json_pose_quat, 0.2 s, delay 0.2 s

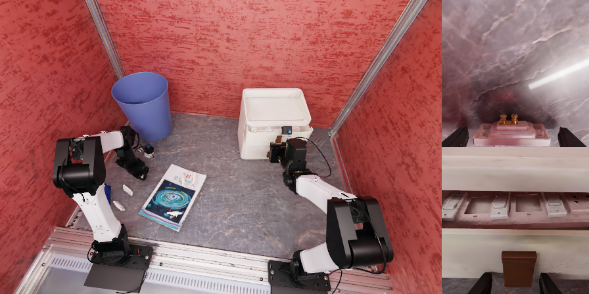R 441 -231 176, 91 12 -39, 14 -99 1, 41. L 327 373 20, -1 0 -100, -48 -88 1, 79. Camera -114 -32 821, 62 4 -78, 10 -99 2
{"right": {"position": [0.441, -0.231, 0.176], "rotation": [0.032, -0.832, -0.061, -0.550], "gripper": 0.041}, "left": {"position": [0.327, 0.373, 0.020], "rotation": [0.002, 0.969, -0.247, -0.005], "gripper": 0.079}}

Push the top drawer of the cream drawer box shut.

{"right": {"position": [0.472, -0.227, 0.194], "rotation": [0.041, -0.816, -0.061, -0.573], "gripper": 0.040}, "left": {"position": [0.328, 0.373, 0.016], "rotation": [0.003, 0.969, -0.248, -0.007]}}
